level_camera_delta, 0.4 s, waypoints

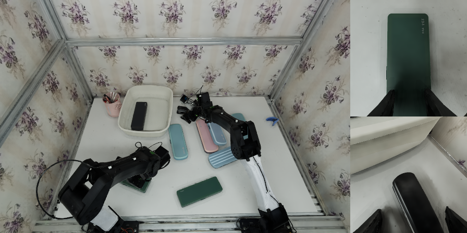R 71 854 757, -54 63 55, 58 -19 79, 84. L -178 833 346, -47 86 19, 38 0 93, 39. Camera 878, 0 77 64, 100 -1 0

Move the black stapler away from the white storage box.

R499496505503502499501 L498498500499499500517
